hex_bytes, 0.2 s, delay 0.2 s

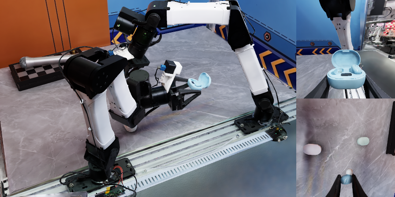R -76 616 941, -41 91 7, -53 -30 80, 19. L 144 604 833, 96 -9 28, 27 -3 -96, 57. Camera 790, 0 61 79, 100 0 0

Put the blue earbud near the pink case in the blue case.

76A7E96AA7A07AC718D727B87567EF83F7E27FA7E8
